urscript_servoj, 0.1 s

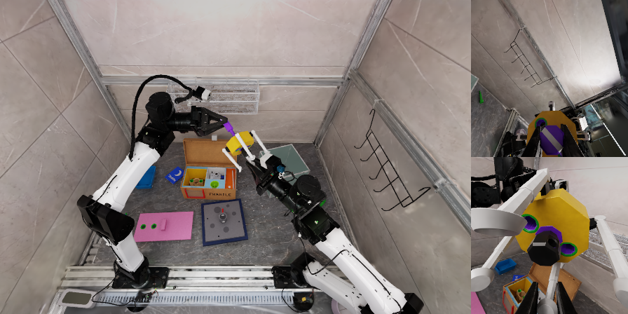R joints 35 46 50 4 -9 -9, 246 -105 432, 72 68 12, 66 -73 18, 18. L joints -23 102 113 -4 68 -66, 343 -15 512, -3 -100 4, -48 5 88, 18. Camera -131 -48 905, 65 -1 -76, 0 -100 1
servoj([0.6077, 0.8084, 0.8643, 0.0717, -0.1534, -0.1620]) # right
rq_move(205) # right
servoj([-0.4081, 1.7843, 1.9648, -0.0709, 1.1787, -1.1594]) # left
rq_move(206) # left

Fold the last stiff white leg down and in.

servoj([0.6067, 0.8010, 0.8687, 0.1220, -0.1701, -0.1492]) # right
rq_move(212) # right
servoj([-0.4050, 1.7818, 1.9564, -0.0714, 1.1626, -1.1501]) # left
rq_move(255) # left
